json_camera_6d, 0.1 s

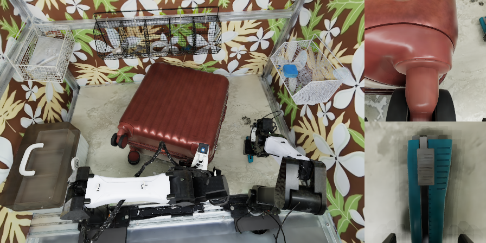R 326 138 928, 5 29 96, 99 10 -8, 50. L 66 161 706, 23 -21 95, 96 22 -18, 91. Camera 888, -2 -53 -85
{"right": {"position": [0.326, 0.138, 0.928], "rotation": [0.124, -0.953, 0.278, 0.991, 0.105, -0.081], "gripper": 0.050}, "left": {"position": [0.066, 0.161, 0.706], "rotation": [0.176, -0.951, -0.253, 0.958, 0.224, -0.179], "gripper": 0.091}}

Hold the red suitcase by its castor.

{"right": {"position": [0.324, 0.131, 0.892], "rotation": [0.124, -0.948, 0.293, 0.991, 0.104, -0.083], "gripper": 0.050}, "left": {"position": [0.068, 0.162, 0.718], "rotation": [0.192, -0.954, -0.230, 0.953, 0.237, -0.188], "gripper": 0.091}}
